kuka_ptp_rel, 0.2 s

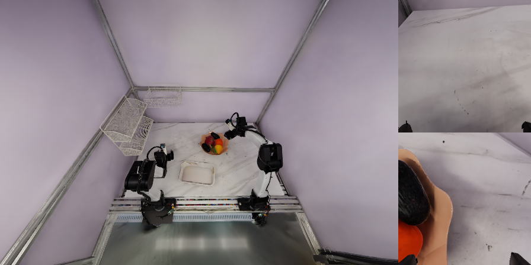R joints 6 113 91 -31 -13 -26, 504 -202 130, 54 29 -79, 57 -81 10, 79. L joints 0 92 16 52 -7 3, 366 327 60, 90 13 -42, 10 -99 -8, 93. Camera -130 68 890, 64 -2 -77, -1 -100 2

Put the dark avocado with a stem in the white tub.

R: PTP_REL {A1 0.20, A2 7.27, A3 12.76, A4 -10.87, A5 -3.86, A6 -5.50}
R: GRIP(78.5)
